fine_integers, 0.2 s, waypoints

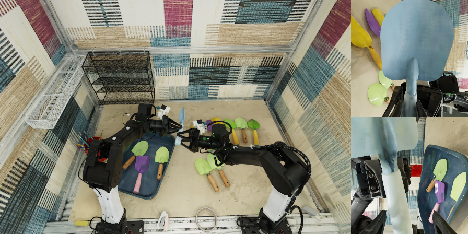R 340 36 170, 28 95 -13, 1 -14 -99, 64. L 388 42 189, 4 -96 -26, -15 -27 95, 18. Camera -116 64 876, 64 -1 -77, -3 -100 -1
34047,3575,16996,-16920,2008,-2528,6398,38758,4244,18940,18353,-1126,1490,1828

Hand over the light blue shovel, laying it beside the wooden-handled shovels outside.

34204,3862,17782,-16617,1573,-2751,6498,38854,4322,18441,18463,-985,1430,0
